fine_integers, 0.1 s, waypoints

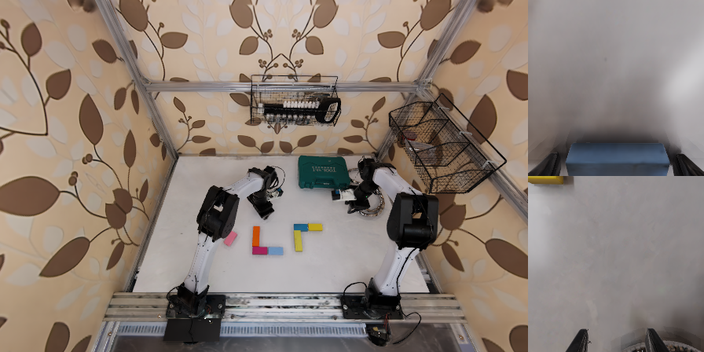R 369 -299 71, -1 20 -98, 100 -1 -1, 40. L 383 87 15, -1 1 -100, -84 -55 0, 81. Camera -127 59 889, 63 1 -77, 1 -100 -1
36879,-29897,7138,-21176,-21038,-2108,3951,38299,8735,1486,-27598,14955,154,8131

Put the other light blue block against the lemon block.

36946,-29850,7202,-21154,-20994,-2169,4058,38202,8770,1603,-27723,14776,-51,3903
